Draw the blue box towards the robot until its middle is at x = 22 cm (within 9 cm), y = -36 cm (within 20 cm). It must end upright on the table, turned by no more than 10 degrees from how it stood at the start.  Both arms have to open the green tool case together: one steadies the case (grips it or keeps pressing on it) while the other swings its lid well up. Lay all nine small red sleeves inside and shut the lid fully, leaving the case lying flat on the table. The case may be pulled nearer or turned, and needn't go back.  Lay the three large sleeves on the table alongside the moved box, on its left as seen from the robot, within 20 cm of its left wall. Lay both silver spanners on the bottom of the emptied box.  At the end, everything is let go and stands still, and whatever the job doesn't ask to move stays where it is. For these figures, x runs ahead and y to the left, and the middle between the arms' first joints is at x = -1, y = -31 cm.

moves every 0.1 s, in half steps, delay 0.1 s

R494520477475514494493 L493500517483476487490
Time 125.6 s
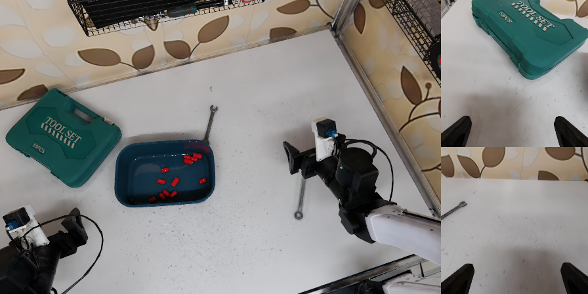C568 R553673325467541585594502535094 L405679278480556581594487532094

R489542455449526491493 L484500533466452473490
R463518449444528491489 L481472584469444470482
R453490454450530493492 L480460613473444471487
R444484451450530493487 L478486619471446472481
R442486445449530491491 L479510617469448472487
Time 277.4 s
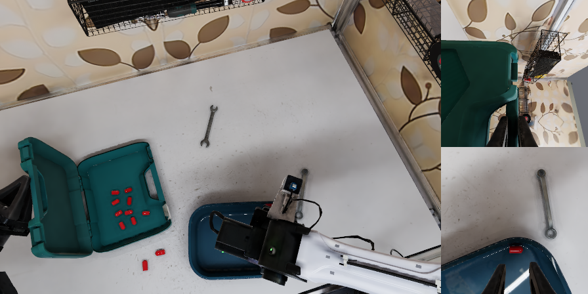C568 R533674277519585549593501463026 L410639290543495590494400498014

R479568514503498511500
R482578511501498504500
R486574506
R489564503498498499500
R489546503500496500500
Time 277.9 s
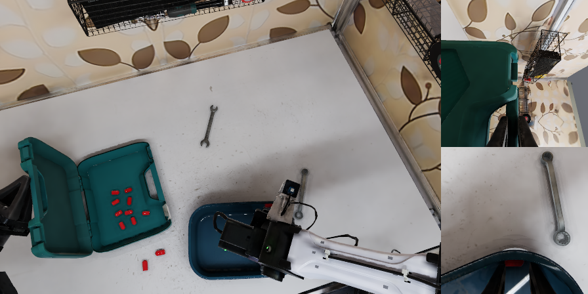C568 R534686278519585549593501462026 L410639290543495590494400498014

R489536501498496499500
R491528501
R494522500
R494518500
R496518499
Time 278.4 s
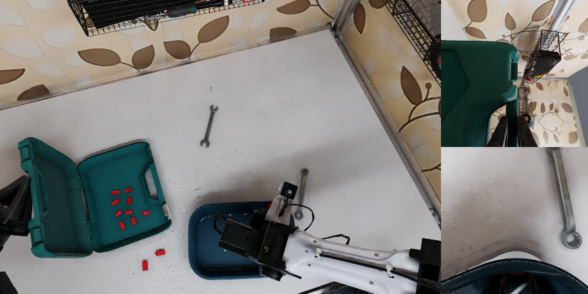C568 R533689278518585549593502462026 L410639290543495590494400498014

R496518499
R498516499
R498512499
R496506499
R496502499
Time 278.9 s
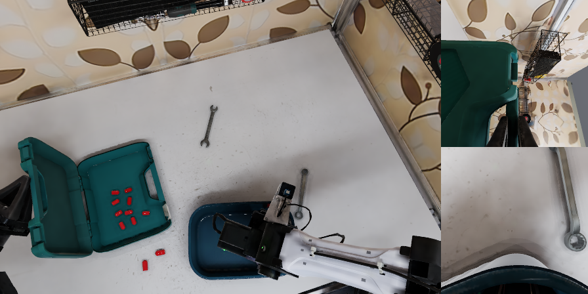C568 R533691279519585549593500463026 L410639290543495590494400498014

hold
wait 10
R498502499500500500492
R498502499500500500492
R501502498500502500495
hold
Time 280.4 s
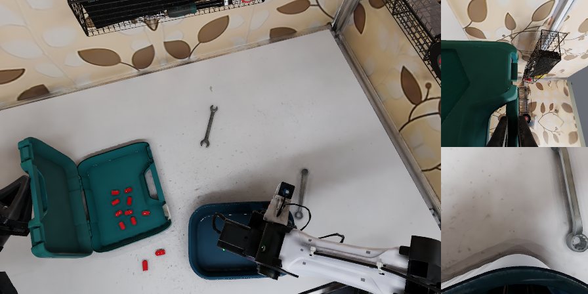C568 R533691279518585549593501464020 L410639290543495590494400498014

hold
hold
R522458475486492490480
R544416453473482477480
R515368458472478496484
R472334475477478520484
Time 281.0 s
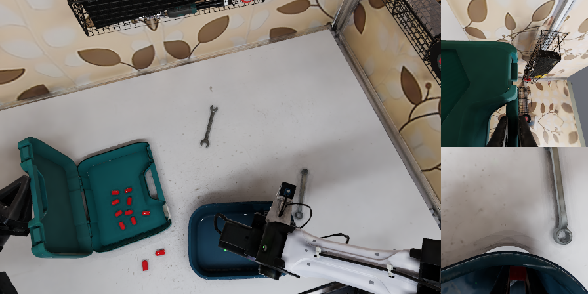C568 R535686276520588543594494467016 L410639290543495590494400498014

R418368467477474528484
R388418449475468522490
R372474427470462510490
R361502416469460505490
R356506416469462507490
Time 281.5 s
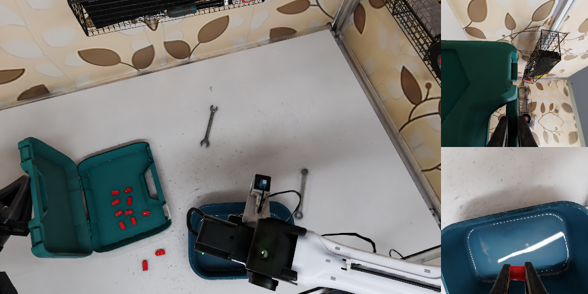C568 R513668268498595531599507485016 L410639290543495590494400498014

R353500420470464510490
R344494421473464515490
R340494422472462517490
R334496435478466525490
R329500450484472531490
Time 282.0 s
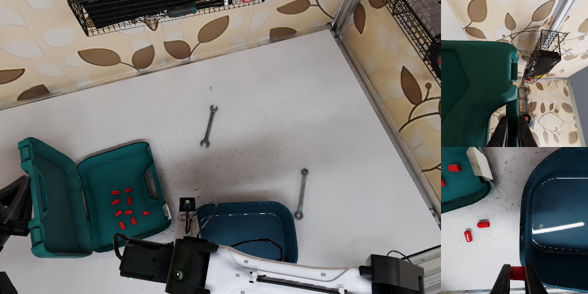C568 R480671254486598510599513506016 L410639290543495590494400498014

R383538464491482522490
R429574472496488513490
R477582480497492503490
R495576488500494500490
R498554493500496500490
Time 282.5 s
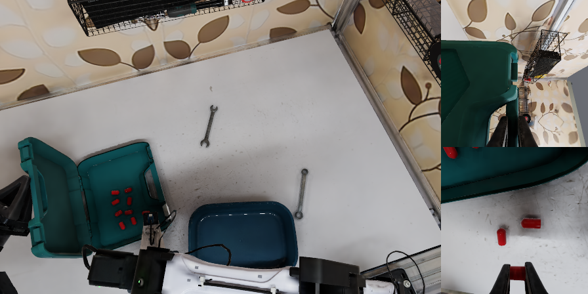C568 R464684248480598502597519514016 L410639290543495590494400498014

R497536495502498501490
R492516498
R494506498
R495500496
R497498497
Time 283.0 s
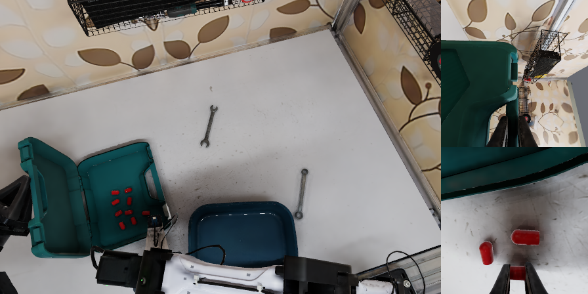C568 R465691248482598501597518514016 L410639290543495590494400498014

R497498497
hold
hold
hold
hold
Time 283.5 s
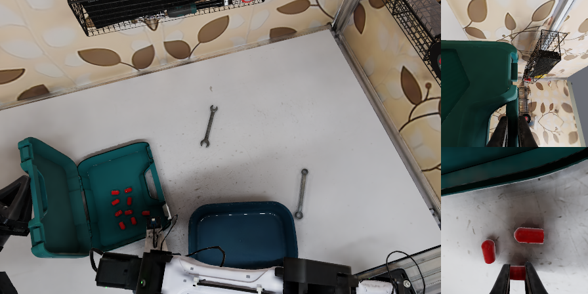C568 R464691247481598501597518515016 L410639290543495590494400498014

R501498504
R501498504
R501496502
R499496502
R499496502
R499496502
R498496499
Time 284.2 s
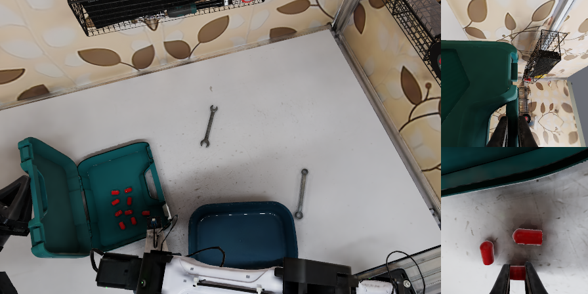C568 R464691247481598502597518515016 L410639290543495590494400498014

R498496499
R498496499
R498496499
R498496499
R498496499
R498496499
hold
R498496499
hold
R498496499499500502517
R498496499499500502517
R498496501499500502514
R499496502
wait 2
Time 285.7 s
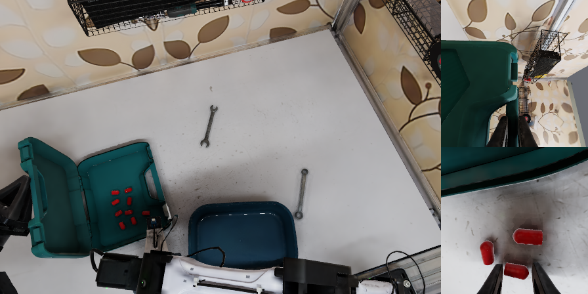C568 R464691247481598502597518515032 L410639290543495590494400498014

R526456497499498491500
R552416495499498483500
R559364499499498491500
R553326504501500502500
R579344528505506506500 L506528508487494509490
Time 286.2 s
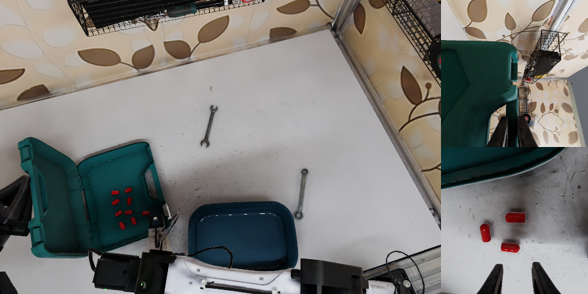C568 R469680247484599502598515516032 L410639290543495590494400498014

R606382549504510501500 L510558514475490520490
R647448574504516487500 L526558518470486537490
R667496591505520476500 L533560521466484548490
R671516592504518474500 L542564525464480562490
R665514588505516478500 L546566527464478571490
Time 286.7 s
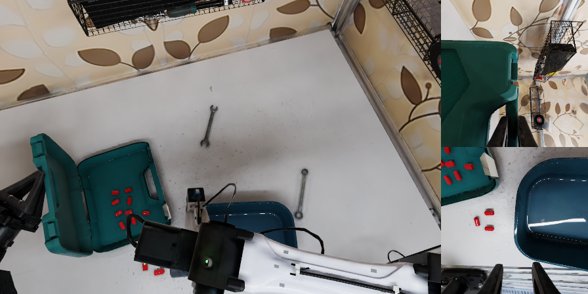C568 R491660257483598506598517507032 L418639292543508590510401504014

R659504588505514483500 L551572530463478581490
R657500588505512483500 L551574530463478587490
R655500587505512483500 L551582530466478592490
R656504583504512480500 L548586529467480594490
R650506585505516485500 L544592528469482595490
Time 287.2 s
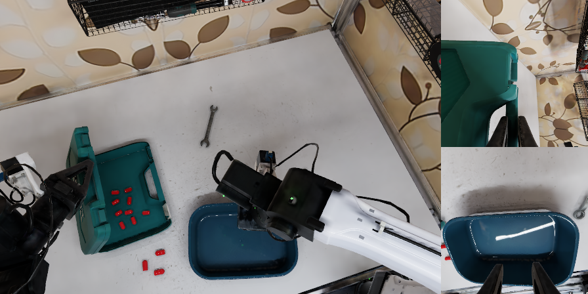C568 R523660277492599510599509493032 L437645299531538587551416518014

R642506589508520488500 L540594527471484596490
R614520579509518492500 L533600523472488592490
R586534566508514494500 L528600519473490588490
R556558530500506492500 L519598514475492580490
R539572503492502491500 L515592513477492575490
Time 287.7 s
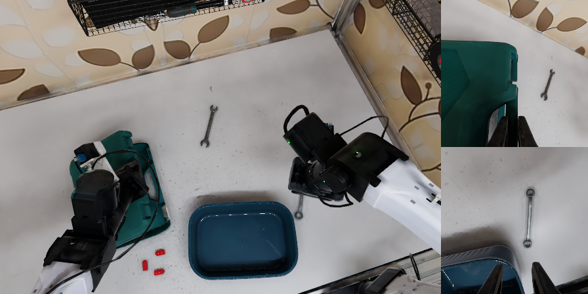C568 R548663292500599515597504476032 L454664305505562578585457529014

R523556494492498493500 L506584508481494563490
R511532499495500496500 L504574507484496554490
R504516507 L503560505488498540490
R503512505 L505548504489498528490
R504514501 L501528504493498517490
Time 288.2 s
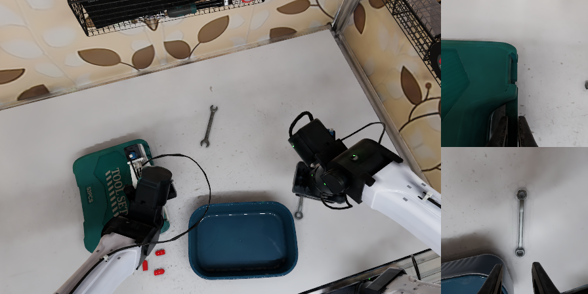C568 R551669292501599513597502476032 L459681306481569570595494531014

R506514500495500496500 L501512504498498508490
R504512499 L499504504
R504510499 L498504501
R502506499 L499504502
L499504502
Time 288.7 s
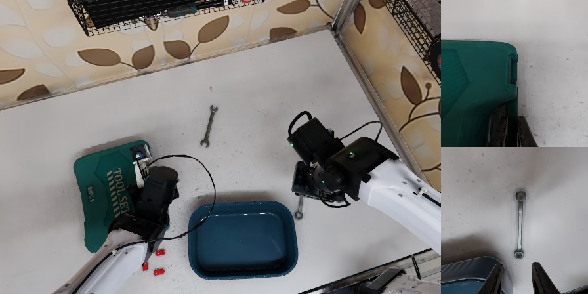C568 R552671292503599512597500476032 L459683306479569569595498531014

L497504503
L498504501
L498504501
L498504499
L498504499
R495532522509500505500 L498504499
R489566543516500509500 L498504499
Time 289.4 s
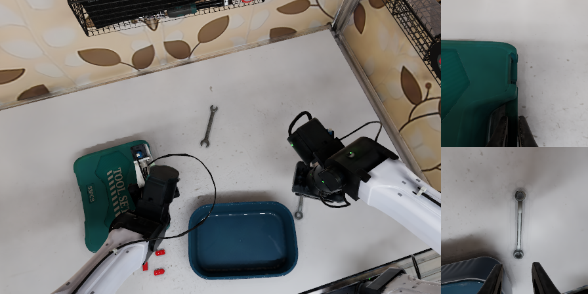C568 R552672292503599512597500477032 L459683306478569569595499532014

R496594534511500505500 L498504499
R499600523507500504500 L498504499
R499580510504500501500 L498504499
R501562504502500501500 L498504499
R495530509 L498504499
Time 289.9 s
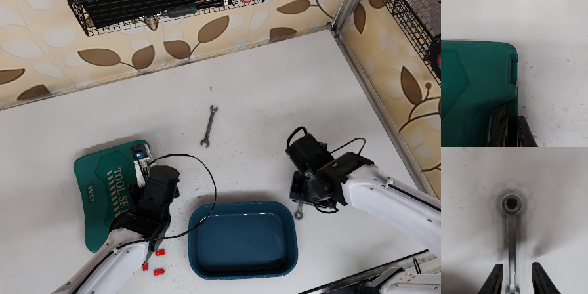C568 R555691292504599509597498476032 L459683306478569569595499532014

R492510512505498504500 L498504499
R492508512505500504500 L498504499
R492508512505500504500 L498504499
R492508512505500504500 L498504499
R492508512505500504500 L498504499
R492508512505502504500 L498504499
R492508512505502504500 L498504499
R492508512505502504468 L498504499
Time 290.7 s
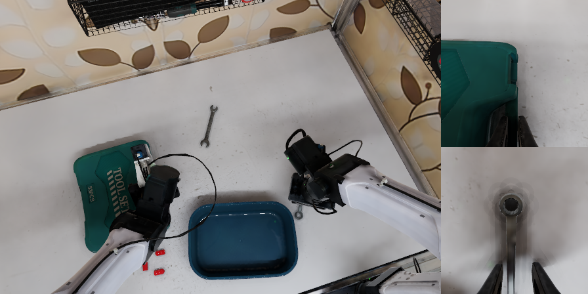C568 R555692292504599509597498477032 L459683306478569569595499532014

R492508512505502504468 L498504499
R498508506502502501488 L498504499
R502508501500502500493 L498504499
R502508501500502500493 L498504499
R502508501500502500493 L498504499
R513466477493482496493 L500502500
R523426453484464491493 L500500500
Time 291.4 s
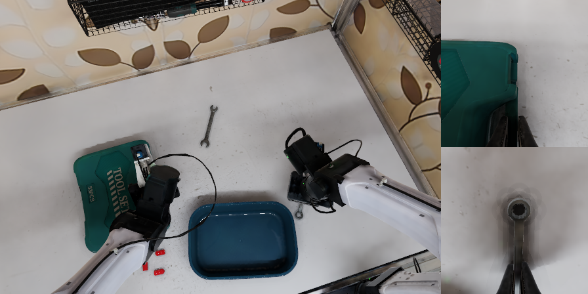C568 R554692293503599511597500477007 L459683306478569569595499532014

R515394465492444493493 L500500500500500500514
R500370487499432502493 L500500500500500500514
R471386498506424506493 L500500500500500500512
R456412487505420506493
R438446464501414504493 L491490481489500503500
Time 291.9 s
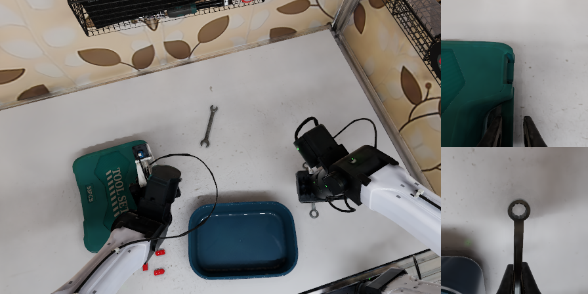C568 R554676292501599513600498510007 L459683307478569569595499532026

R418462452499410504493 L487480460477500506500
R408468447498406506493 L492450458472504504500
R401468449500406506493 L496418459471506499500
R404474452500406506493 L494372477482510490500
R410480452498406506493 L493344489493514483500
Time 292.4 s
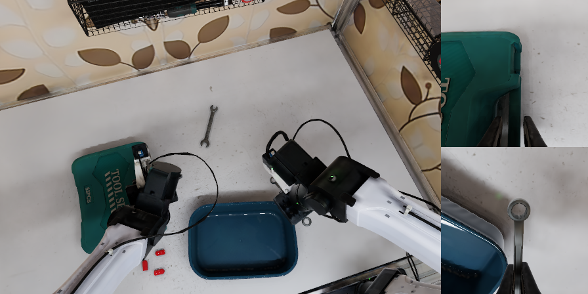C568 R540672283495599511578497562007 L458679301475578557595508530026

R418482454498408506493 L457370464491512483500
R417480456498406506493 L426408435486510485500
R414480461500408508493 L407446409477512487500
R411482462501408509493 L405466400474514488500
R408490474504424514493 L408468403477514487500
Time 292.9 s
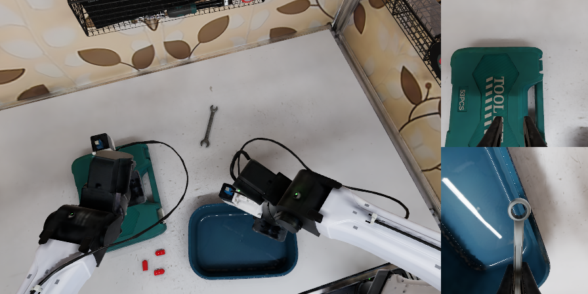C568 R524673275491599506527497596007 L442660292482586548596504528026

R402496485509438519493 L411464408483512488500
R424532487503460518493 L415456428493506489500
R449566482498474512493 L421454444501500490500
R475576480494486505493 L456464468504502493500
R490574478493490502493 L488470486506506494500
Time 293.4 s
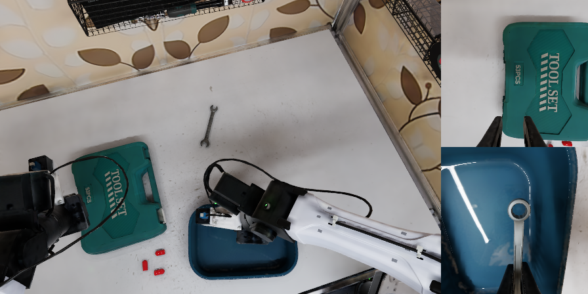C568 R515681274488599505502495600007 L423657278483591538595504531026

R489548482493494504493 L511472499510508495500
R486530485494496506493 L513470506512508493500
R483512487494496506493 L510468509514506496500
R485502487494496506493 L510468509514504496500
R488498486494496505516 L510470509513504498500
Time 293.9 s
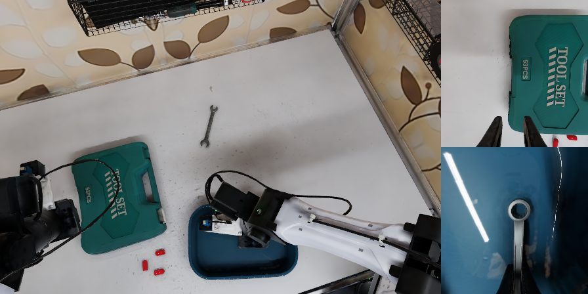C568 R516691272490599504501496600007 L421656276485592537595503530026

R490496484494496505516 L506476508511502497500
R491496483494496505513 L501486509507500498500
R493496483493496504500 L500494508
R492496485495496503500 L500498508
R495496490 L498498506
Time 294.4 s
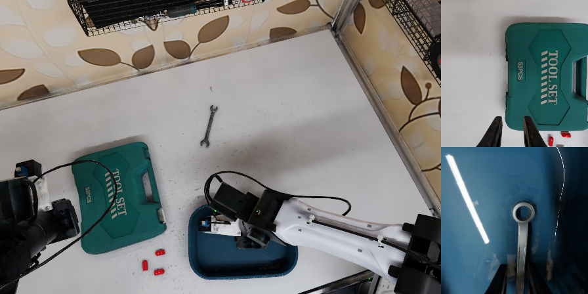C568 R515691272489599502500498600022 L423653277487590541596500529026

R506456494499516498500 L496498505
R520414498500534494500
R502384520509554505500
R481366542519568518500
R476400566523578520500 L500504500
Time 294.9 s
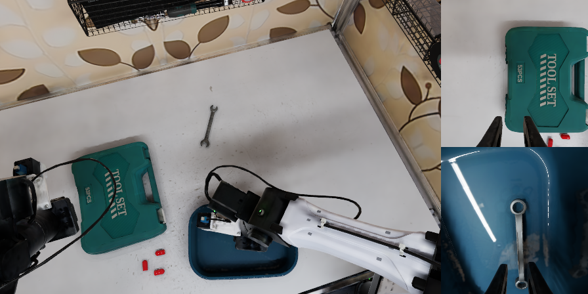C568 R514681271487599503513499599022 L422653277487590542596500529026

R481436584523586515500 L501504498
R483466604519590512500 L501504498
R482476622521594513500 L500504500
R479484636522596511505 L498504499
R476482639523596513505 L498504499
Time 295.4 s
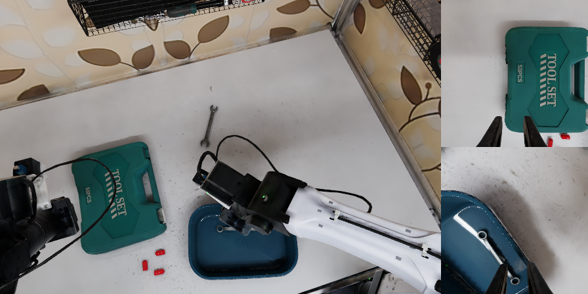C568 R509672284485597519557493582023 L422653277487590542596500529026

R474480639525596514500
R479478636527596514500
R484480633528598511500
R492482627525598508500
R500484623524598505500
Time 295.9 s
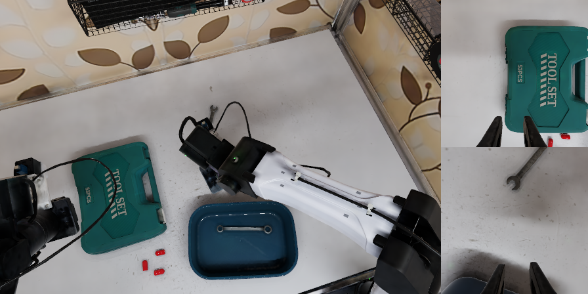C568 R501671309494593537593492536027 L422653278487590542596500529026

R508486617522598503500
R500486617524588503500
R490486616524578505500
R487492603524560505500
R494498588522546505500
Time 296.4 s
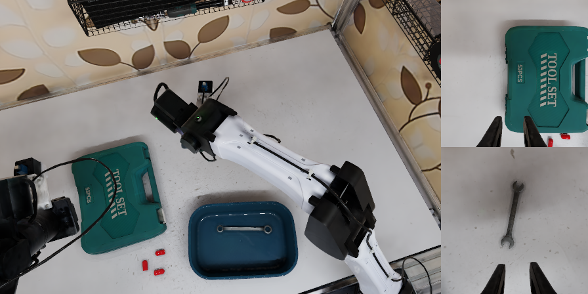C568 R493670329505589545600498493027 L422653278487590542596500529026

R515500555515530498500
R526498533510522495500
R530494519509516492500
R525490522510514495500
R522492523510512495500
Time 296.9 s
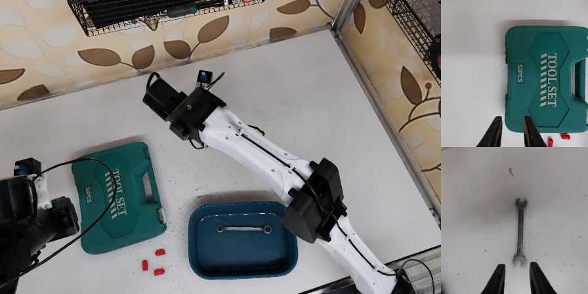C568 R490671335508588547598502481027 L422653278487590542596500529026

R522494523510510495500
R519494520510508495500
R514496515507506496500
R506498508505504497500
hold
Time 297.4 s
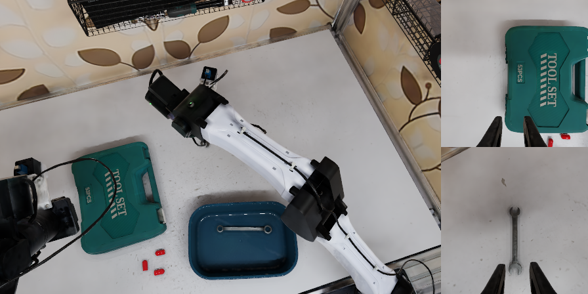C568 R493670338512586550597500476027 L422653278487590542596500529026

hold
hold
R496498499
R496498499
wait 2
R483530509504498507500
R466560521510498514500
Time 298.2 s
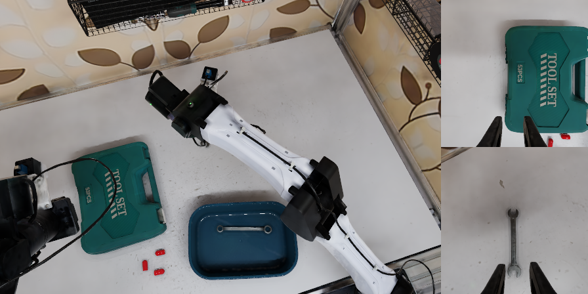C568 R493671338513585551597500476027 L422653278487590542596500529026

R475596513506498508500
R486598504503500505500
R493578502501500502500
R499570496498500499500
R501548496
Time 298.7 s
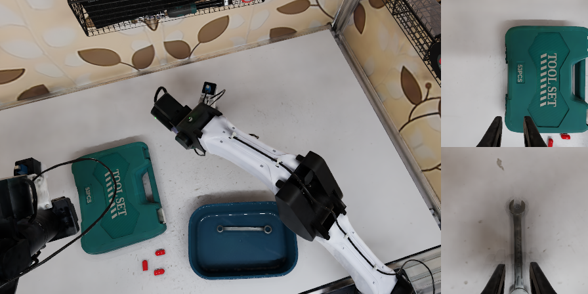C568 R492687339512585551597501475027 L422653278487590542596500529026

R501530496
R499516496
R501512496
R502514494
R504514493
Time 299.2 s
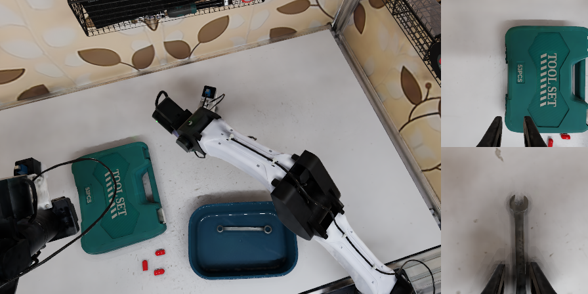C568 R492691339512585551597501475027 L422653278487590542596500529026

R504512493
R502508494
R502508494
R502508494
R502508494496498499473
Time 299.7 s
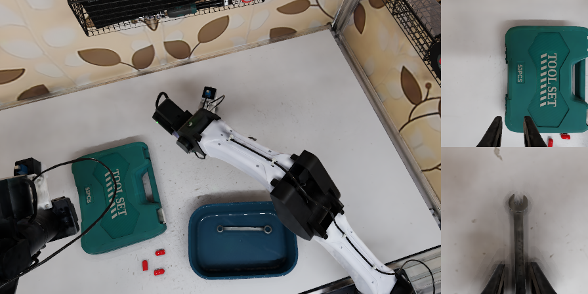C568 R492691339513585552597501475027 L422653278487590542596500529026

R502508494496498499473
R502508492496498499489
R502508492496498499489
R502508492496498499489
R489462495493480496490
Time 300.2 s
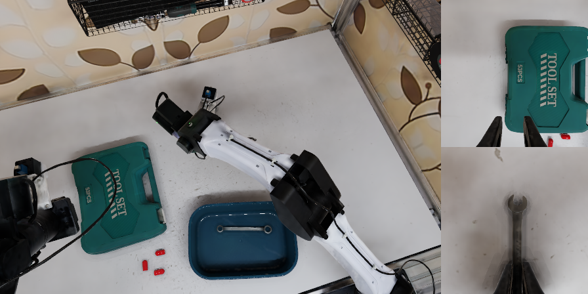C568 R492691340512584552597501475011 L422653278487590542596500529026

R478418497491464495490
R470370501498442499490
R466332508508426509490
R479330485514418510490
R485324473520414517490
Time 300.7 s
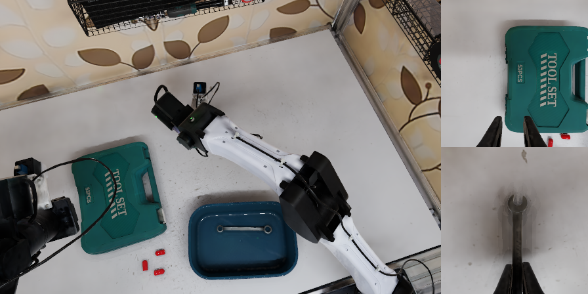C568 R490683337503587548600496500011 L422653278487590542596500529026

R498362437518412516490
R505404407515408513490
R512438385512406510490
R512448378510406509490
R503444373512404514490
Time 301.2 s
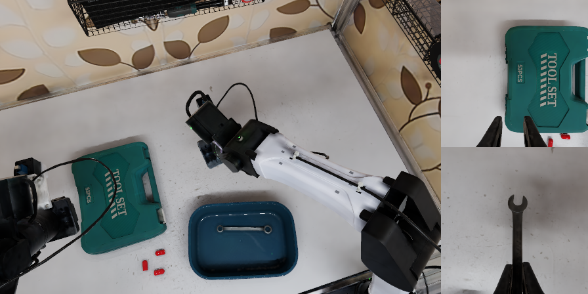C568 R501672318481589541588497548011 L422653278487590542596500529026

R500440370511402518490
R501440375511402520490
R503444382511402520490
R504450384509402519490
R507454381507402517490
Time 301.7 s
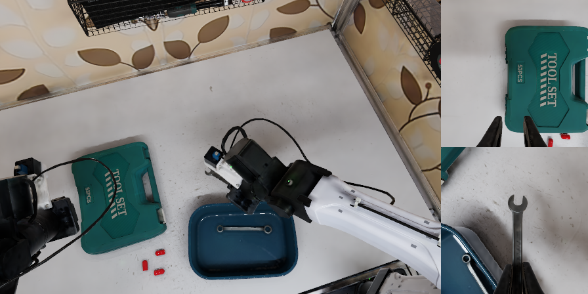C568 R510671289461590520546500589011 L422653278487590542596500529026

R510456380507402517490
R513458374507402517490
R503458394510412522490
R488458415515422526490
R479486439515442527490
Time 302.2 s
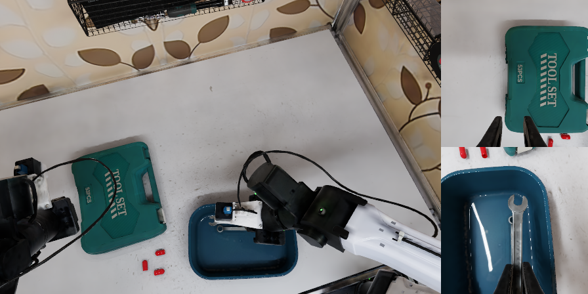C568 R514669271452588501501499600011 L422653278487590542596500529026

R475516451513456527490
R483552466507470519490
R486570479502480515490
R480558492502486515490
R476544495502490515490
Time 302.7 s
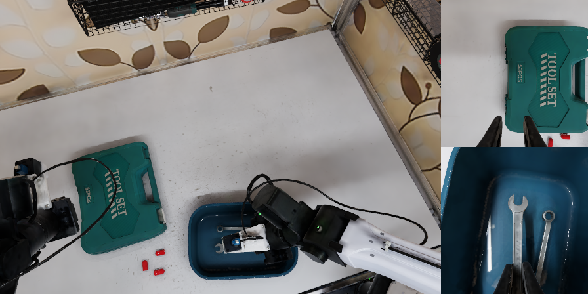C568 R519686261454588491481501598011 L422653278487590542596500529026

R471518499503492518490
R471508499502492515490
R480502498501492511490
R487498496500494508490
R493494496501494504514
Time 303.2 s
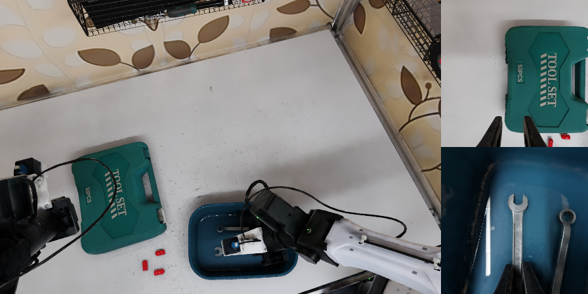C568 R516691262450586490480500598011 L422653278487590542596500529026

R495494496501494504512
R495494496499494502510
R495494494499494502500
R495494496
R495494496
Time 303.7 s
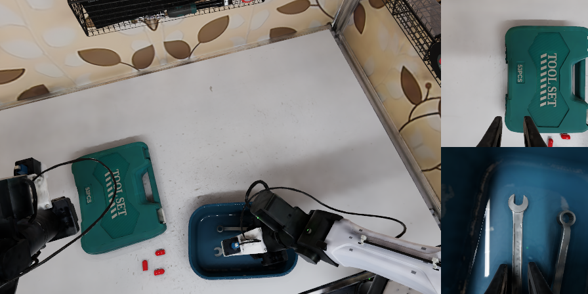C568 R516691262450586490479499598023 L422653278487590542596500529026

R504466501493514496505
R513440506487532488505
R512422508487558488505
R509414513490576491500
R514426510490588493500
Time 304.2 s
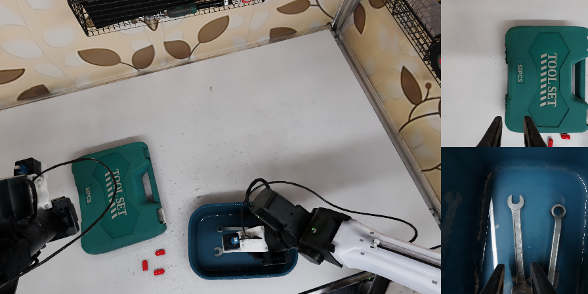C568 R518684261453588492492505600029 L422653278487590542596500529026

R519436514490594491500
R519438518492598493500
R520434523493600496500
R527436523495602496507
R531440522495602496507
